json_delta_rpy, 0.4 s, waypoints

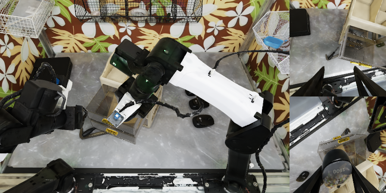R 168 63 276, 8 37 -93, 55 76 35, 62. L 164 237 255, 64 -18 -75, -15 -98 11, 70. Camera -149 17 761, 60 0 -80, 0 -100 0

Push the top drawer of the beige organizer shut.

{"right": {"position": {"x": -30.6, "y": -105.4, "z": 2.4}, "rotation": {"roll": -1.1, "pitch": -0.5, "yaw": 0.2}, "grip": 0.22}, "left": {"position": {"x": -26.5, "y": -35.3, "z": -3.6}, "rotation": {"roll": 3.9, "pitch": -3.8, "yaw": -6.9}, "grip": 0.73}}
